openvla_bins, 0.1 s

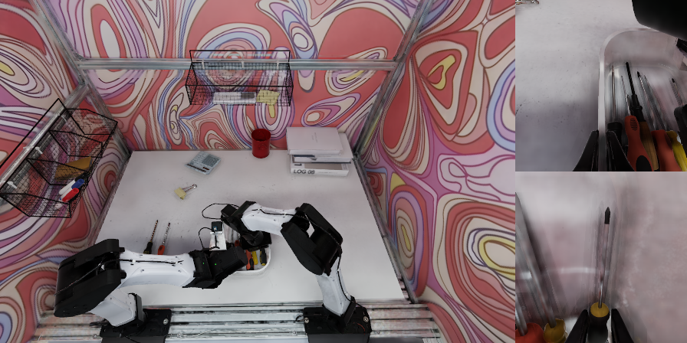R 16 273 895, 27 56 79, 95 -27 -13, 20. L -117 252 848, 1 -20 98, 100 -5 -2, 6. Camera 883, 0 -64 -77

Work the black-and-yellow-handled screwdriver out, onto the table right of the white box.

128 128 128 128 128 128 58 128 128 128 128 128 128 0
